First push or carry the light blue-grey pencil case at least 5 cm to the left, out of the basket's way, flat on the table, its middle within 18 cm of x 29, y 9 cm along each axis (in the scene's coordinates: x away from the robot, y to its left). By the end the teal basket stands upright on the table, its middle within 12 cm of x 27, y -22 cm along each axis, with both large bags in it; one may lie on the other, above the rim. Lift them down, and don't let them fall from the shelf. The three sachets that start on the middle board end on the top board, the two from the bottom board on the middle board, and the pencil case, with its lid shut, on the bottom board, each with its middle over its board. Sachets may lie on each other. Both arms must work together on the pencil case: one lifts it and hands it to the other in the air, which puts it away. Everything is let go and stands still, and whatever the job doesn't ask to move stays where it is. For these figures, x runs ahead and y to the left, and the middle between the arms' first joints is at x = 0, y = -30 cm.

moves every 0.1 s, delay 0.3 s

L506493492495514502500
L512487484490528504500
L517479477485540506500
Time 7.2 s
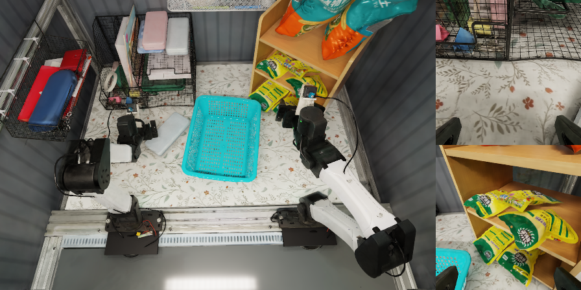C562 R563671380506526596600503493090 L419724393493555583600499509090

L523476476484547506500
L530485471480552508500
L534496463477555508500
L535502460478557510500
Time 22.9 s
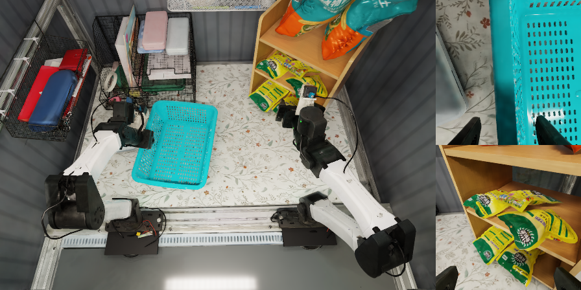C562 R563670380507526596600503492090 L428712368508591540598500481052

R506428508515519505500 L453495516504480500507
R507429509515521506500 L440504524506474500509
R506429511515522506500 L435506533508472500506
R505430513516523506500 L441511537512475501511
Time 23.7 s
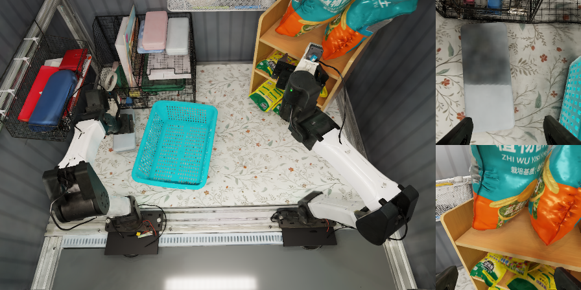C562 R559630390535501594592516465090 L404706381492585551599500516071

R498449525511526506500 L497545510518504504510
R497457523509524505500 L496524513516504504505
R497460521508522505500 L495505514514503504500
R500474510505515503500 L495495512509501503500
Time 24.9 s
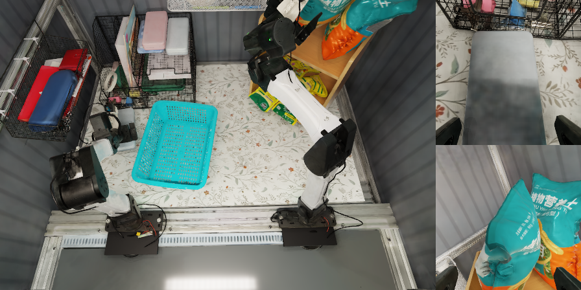C562 R556601406573488567566536434090 L400724384489572568599500517089

R497503503
R497502502
R498501501
hold
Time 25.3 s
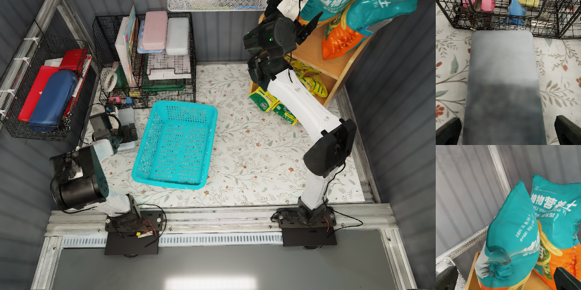C562 R556601406573488567566535434090 L400724384489572569599500516089

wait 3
R509499505502500498500
R519499510503500497500
R525498513504501496500
R529498514505501495500
R527494511506500496500
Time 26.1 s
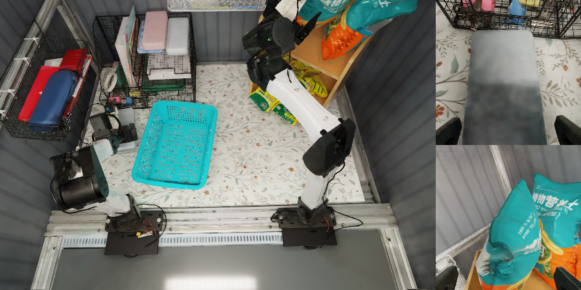C562 R556602407573487567567533434090 L399724384489572569599500516089

R522493510506500497500
R521491509507500498500
R521491509506500498500
R521492511506501498500
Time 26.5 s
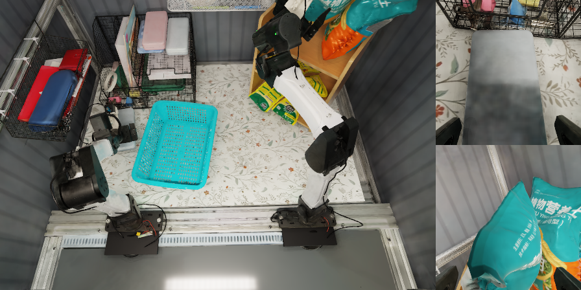C562 R564603411574483565566531432090 L399724384489572569599500516089

R520493512506501498500
R513494509505500498500
R508495505504499499500
R504494501504498500500
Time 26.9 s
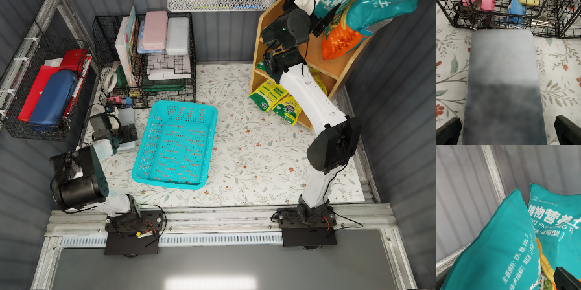C562 R571601414575479562565531431090 L400724384489572568599500516089

R504494500504499501500
R505494499504499501480
R505494499504499501480
R504496499504499501489
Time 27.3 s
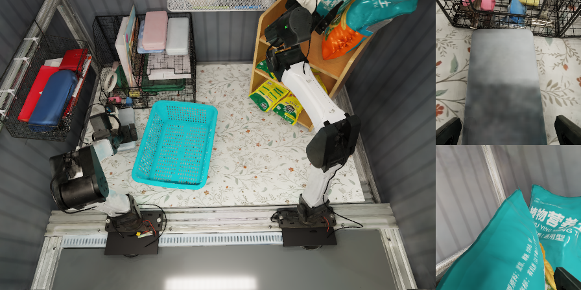C562 R571601416575478563566530431090 L400724384489572568599500516089

R505497499
R504498499
R503498499
R502498499
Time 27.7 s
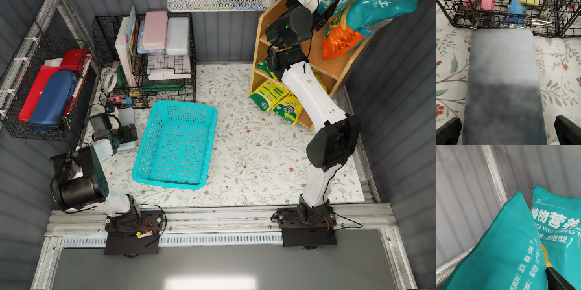C562 R572600416574477563567533433072 L400724384489572568599500516089

R501498499500500499479
R500498499500500499479
R500499499499500499483
R499500499498501498487
